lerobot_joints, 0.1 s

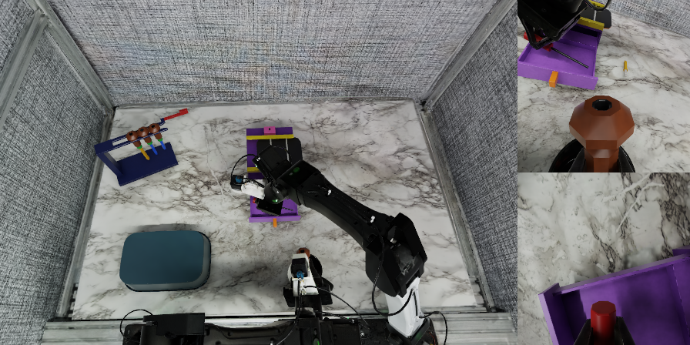R joints 41 122 101 -50 -12 -33, 346 39 80, 10 36 -93, 97 -25 1, 15. L joints -89 107 74 -42 -63 -91, 157 -67 136, 90 -9 -43, 3 -96 27, 20. Camera 32 49 914, 44 -1 -90, -2 -100 0
{"right_j1.pos": 40.8, "right_j2.pos": 122.1, "right_j3.pos": 101.1, "right_j4.pos": -50.0, "right_j5.pos": -12.2, "right_j6.pos": -33.3, "right_grip.pos": 16, "left_j1.pos": -89.0, "left_j2.pos": 107.4, "left_j3.pos": 74.0, "left_j4.pos": -41.6, "left_j5.pos": -63.1, "left_j6.pos": -91.5, "left_grip.pos": 21}

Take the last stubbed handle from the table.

{"right_j1.pos": 40.8, "right_j2.pos": 123.1, "right_j3.pos": 100.3, "right_j4.pos": -49.6, "right_j5.pos": -11.9, "right_j6.pos": -33.3, "right_grip.pos": 0, "left_j1.pos": -89.0, "left_j2.pos": 107.4, "left_j3.pos": 74.0, "left_j4.pos": -41.6, "left_j5.pos": -63.1, "left_j6.pos": -91.5, "left_grip.pos": 0}
